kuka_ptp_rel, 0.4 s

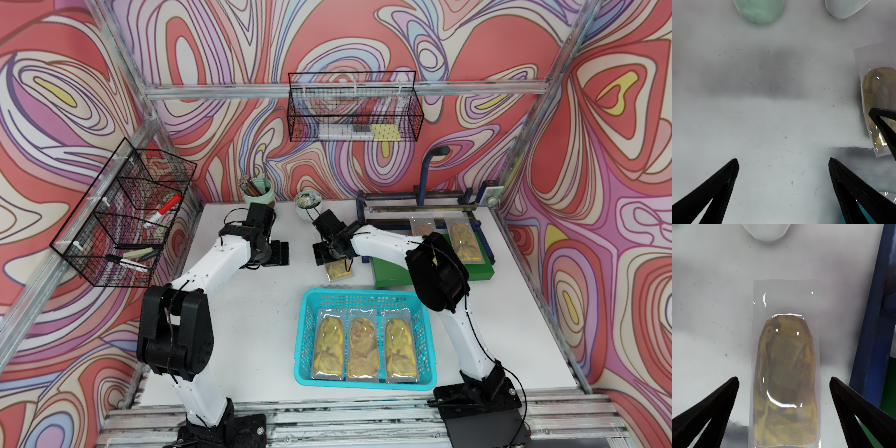R joints 37 129 100 -34 13 24, 453 -13 54, 50 8 -86, 15 -99 -1, 92. L joints -19 101 79 -43 -6 -13, 406 187 127, 42 -2 -91, -6 -100 0, 92. Camera -142 52 880, 65 -8 -75, -13 -99 -1

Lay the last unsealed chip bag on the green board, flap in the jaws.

R: PTP_REL {A1 -0.14, A2 1.45, A3 -1.29, A4 2.84, A5 -0.09, A6 -0.11}
R: GRIP(91.9)
L: PTP_REL {A1 0.00, A2 0.00, A3 -0.01, A4 0.00, A5 -0.05, A6 0.00}
L: GRIP(92.2)
